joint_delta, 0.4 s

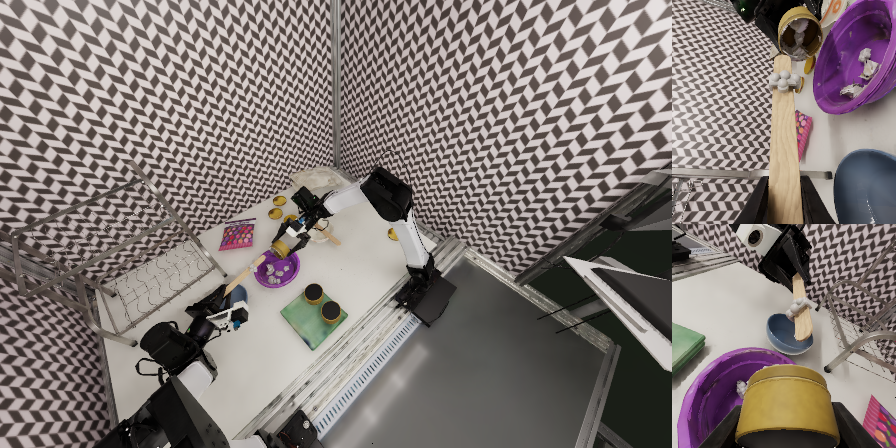R joints 15 120 77 -8 -71 -76, 398 -31 129, -5 96 -26, 90 16 41, 62. L joints 2 96 33 46 56 87, 380 183 148, 58 -80 -16, -34 -5 -94, 19. Camera -33 141 765, 45 -45 -77, -71 -71 0

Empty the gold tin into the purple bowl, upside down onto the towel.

R502503512485499484459 L493494505464485512481
